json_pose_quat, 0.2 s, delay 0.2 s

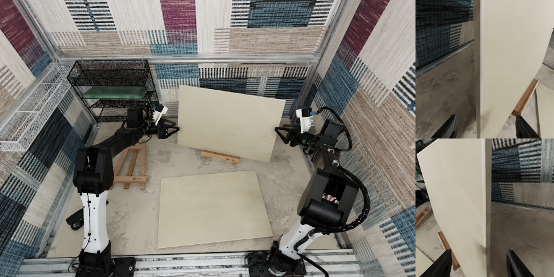R 453 -381 235, 76 61 -23, 52 -78 -35, 58. L 549 83 158, 31 -91 -26, -86 -39 34, 57. Camera -114 -63 879, 63 -1 -78, -2 -100 -1
{"right": {"position": [0.453, -0.381, 0.235], "rotation": [0.310, -0.777, -0.118, -0.535], "gripper": 0.058}, "left": {"position": [0.549, 0.083, 0.158], "rotation": [0.436, 0.717, -0.341, 0.424], "gripper": 0.057}}

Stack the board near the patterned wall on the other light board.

{"right": {"position": [0.474, -0.368, 0.230], "rotation": [0.301, -0.777, -0.116, -0.540], "gripper": 0.045}, "left": {"position": [0.560, 0.057, 0.158], "rotation": [0.432, 0.714, -0.341, 0.433], "gripper": 0.045}}
